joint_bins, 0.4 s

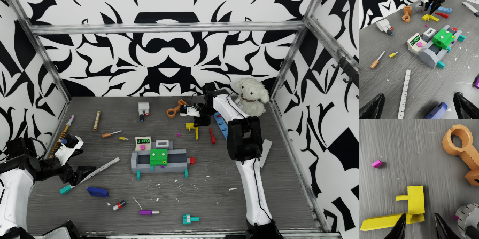R joints 12 145 128 -55 -20 -71, 537 -133 43, 20 39 -90, 98 -9 18, 37. L joints 28 61 47 -53 52 63, 247 281 190, 55 -61 -58, -74 -67 0, 90. Camera -130 -47 861, 64 -1 -77, -1 -100 0

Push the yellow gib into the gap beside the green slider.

128 131 130 128 127 127 103 128 128 128 128 128 128 255
